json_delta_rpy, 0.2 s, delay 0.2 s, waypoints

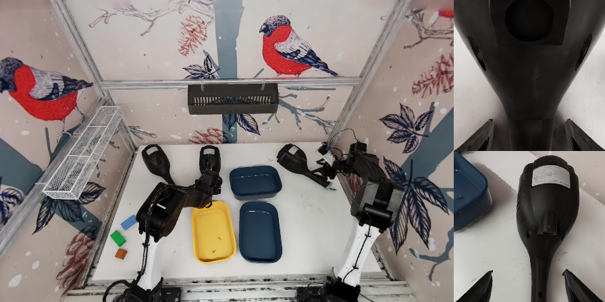R 504 -387 112, 47 59 -66, 78 -62 1, 72. L 485 131 16, 75 0 -66, -1 -100 -1, 73. Camera -93 43 896, 67 0 -74, -1 -100 0

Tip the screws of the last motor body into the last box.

{"right": {"position": {"x": -0.1, "y": 0.0, "z": 0.5}, "rotation": {"roll": 0.3, "pitch": -0.1, "yaw": -0.3}}, "left": {"position": {"x": 0.6, "y": -0.2, "z": 0.4}, "rotation": {"roll": 0.0, "pitch": 0.1, "yaw": 0.0}, "grip": 0.36}}
